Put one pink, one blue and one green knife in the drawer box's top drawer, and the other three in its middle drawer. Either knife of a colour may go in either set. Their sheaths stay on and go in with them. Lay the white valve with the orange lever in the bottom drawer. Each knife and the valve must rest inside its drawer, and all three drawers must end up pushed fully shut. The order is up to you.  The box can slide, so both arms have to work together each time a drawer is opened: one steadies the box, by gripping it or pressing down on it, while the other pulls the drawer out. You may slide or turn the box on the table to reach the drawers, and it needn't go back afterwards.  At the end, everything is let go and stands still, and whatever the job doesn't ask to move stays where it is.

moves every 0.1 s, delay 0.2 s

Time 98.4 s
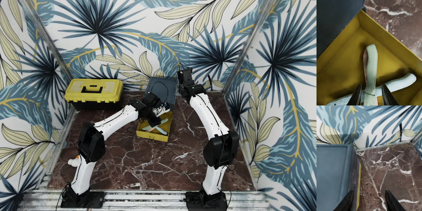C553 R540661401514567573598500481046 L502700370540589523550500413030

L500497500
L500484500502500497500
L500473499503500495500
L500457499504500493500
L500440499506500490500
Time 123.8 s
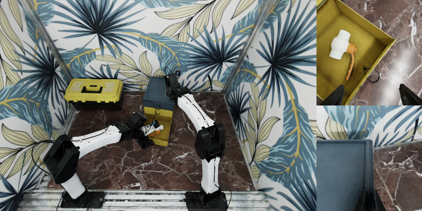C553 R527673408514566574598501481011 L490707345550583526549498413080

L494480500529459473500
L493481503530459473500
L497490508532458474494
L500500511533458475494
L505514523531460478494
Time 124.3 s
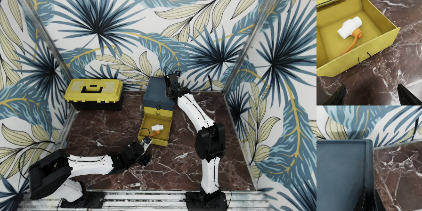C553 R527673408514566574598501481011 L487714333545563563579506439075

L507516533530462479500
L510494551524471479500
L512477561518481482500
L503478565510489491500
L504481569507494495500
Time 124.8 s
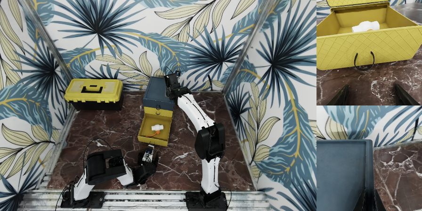C553 R527673408514566574598501481011 L492727339524534591596505473068

L512486566505499498500
L515489566504501499500
L516490565503502500500
L515491564502502501500
L513493557501503502500
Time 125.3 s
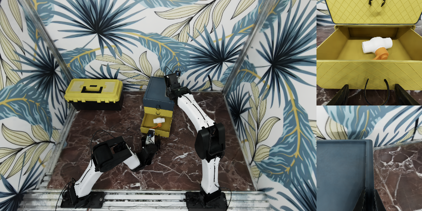C553 R527673408514566574598501481011 L494724365517527595598499482068

L511495550501503502500
L508498539501503503500
L507499532501502503500
L506498527500502503500
L505497526
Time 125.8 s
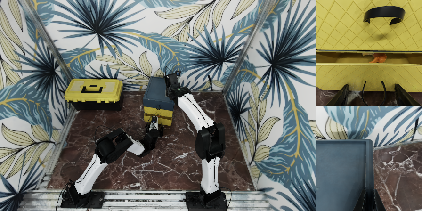C553 R527673408514566574598501481011 L499723385518525595598498482068

L502497520
L500497514
L498496512
L497495512
R500499499500499500530 L496495503
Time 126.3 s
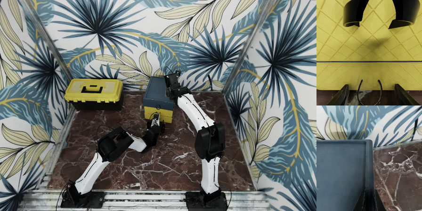C553 R527673409515565574598501480011 L501724389519527594598500481068

R500500499500499500530 L494495493
R500498500500500500523 L491495475502500500489
R498498500 L488493458502500500489
R498489499 L489472449504499498489
R497480497 L492460443503499499495
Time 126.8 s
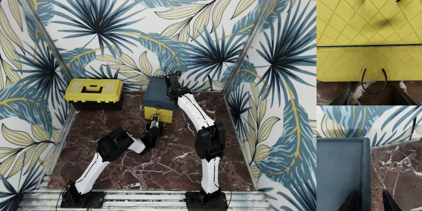C553 R529674408516566573598499479039 L498727386519529594598501480060

R497470495 L494440451505498497500
R497461494503499501500 L493425463506496495500
R500453488505500502500 L492421473506495494500
R503445482508500503500 L489429475504495496500
R507442479511501503508 L488449477502496499500
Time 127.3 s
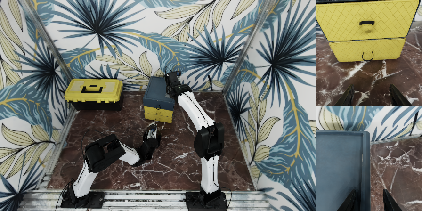C553 R528673405516572567598496481040 L497713365522527594597502477053

R510438474513501504508 L488466479500496502500
R508439482515501504505 L489483487499496503500
R504441493517501505500 L490492492499496503500
R503447503517502505500 L491495496500497501500
R502453505516502504500 L493492497
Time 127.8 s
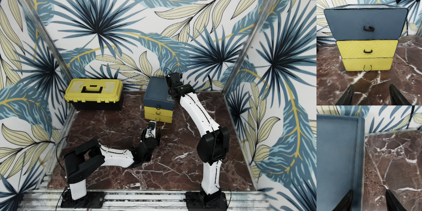C553 R530670396516576563598494483047 L496696359521524595598500478053

R502454506516502504500 L494490497501498498500
R501454506516502504500 L494490497501498498500
R501455507516502504500 L495490497501498498500
R501460507515502504500 L497491498
R500471507511502503500 L499496499
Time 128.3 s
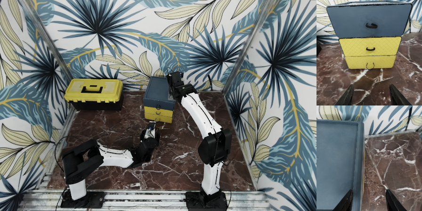C553 R531667395515574565598495483047 L495696358519525595598502480053

R499485506507501502500
R498496505
R498501503
R499503501
R499504501
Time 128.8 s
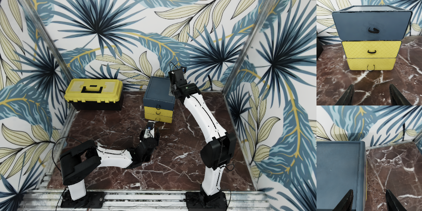C553 R531657397514566574598501481047 L494694358519524595598500481053

R499504500
R499504500
R500504500
R500504500
R500504500
R500504500
R500503500
R500503500
R500503500
R500503500
R500503500
R500503500
R500503500
R500503500
R500503500
R500502500
hold
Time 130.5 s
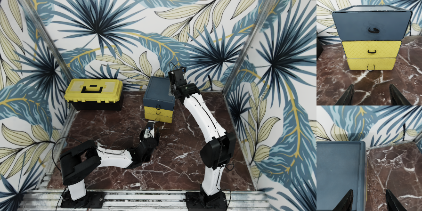C553 R531657397514566574598501481048 L494694358519524595598500481053

done
